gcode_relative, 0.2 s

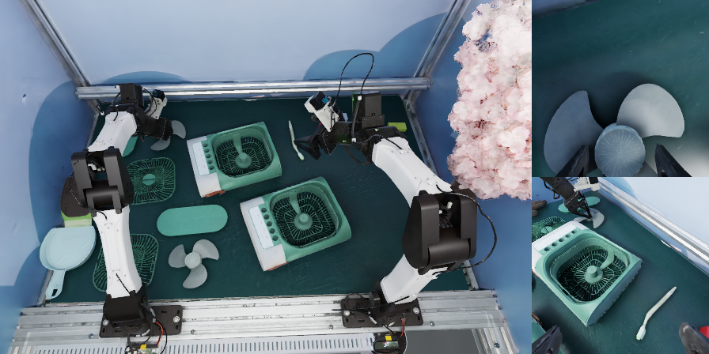R 438 -138 208, 50 71 -50, 81 -58 -1, 95. L 592 321 38, 49 -16 -86, -31 -95 1, 57. Camera -106 -4 894, 50 -2 -86, -4 -100 0

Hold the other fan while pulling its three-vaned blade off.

T1 G91 G1 X0.0 Y0.0 Z0.0 A0.0 B0.0 C0.0 S95.4
T2 G91 G1 X-23.7 Y1.0 Z33.4 A0.0 B-0.9 C0.4 S58.1
